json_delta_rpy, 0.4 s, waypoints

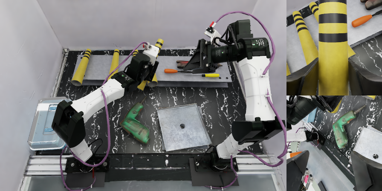R 293 -153 368, 31 78 -55, 36 -63 -69, 72. L 399 19 233, 83 -33 -44, -43 -89 -13, 46. Camera -174 33 940, 51 1 -86, 0 -100 -1

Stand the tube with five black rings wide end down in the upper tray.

{"right": {"position": {"x": 22.7, "y": 17.9, "z": -6.5}, "rotation": {"roll": -0.1, "pitch": -0.1, "yaw": 0.1}, "grip": 0.81}, "left": {"position": {"x": -46.7, "y": -32.2, "z": 35.2}, "rotation": {"roll": -8.2, "pitch": -9.2, "yaw": -2.2}, "grip": 0.00}}
